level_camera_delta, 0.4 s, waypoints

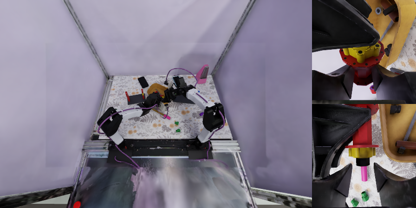R 65 795 506, -73 65 20, 55 38 74, 45. L 0 800 553, 53 45 72, -26 89 -36, 34. Camera 958, -2 86 51, 100 2 0

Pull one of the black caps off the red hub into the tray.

R499501498499499501499 L499495500501500499466
